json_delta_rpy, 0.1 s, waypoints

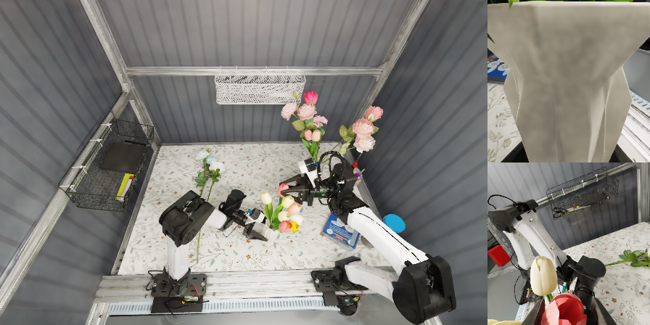R 236 -82 305, 9 100 -4, 94 -10 -34, 39. L 166 -38 93, -45 -88 -12, -89 46 0, 61. Camera -122 65 891, 63 -2 -78, -3 -100 0

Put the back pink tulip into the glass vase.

{"right": {"position": {"x": 0.6, "y": 0.1, "z": 0.4}, "rotation": {"roll": -0.1, "pitch": 0.4, "yaw": -0.7}, "grip": 0.00}, "left": {"position": {"x": 0.7, "y": 1.6, "z": -0.9}, "rotation": {"roll": -0.2, "pitch": 0.5, "yaw": -0.4}, "grip": 0.48}}
